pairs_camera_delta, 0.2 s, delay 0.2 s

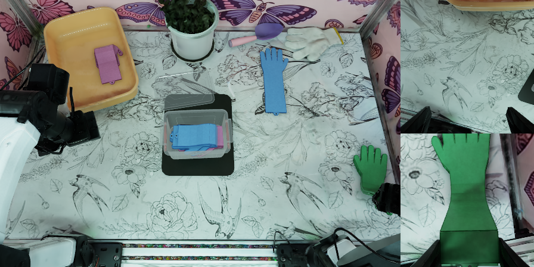R 481 175 762, 2 20 98, 96 25 -7, 66. L -304 13 737, -6 23 97, 94 -31 13, 91. Camera 864, 1 -38 -93

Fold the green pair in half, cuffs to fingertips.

R: position x=+24 y=-57 z=+9 rotation rx=-7.8 ry=-0.3 rz=+3.4 grip=-16 | L: rotation rx=+0.1 ry=+0.1 rz=+0.0
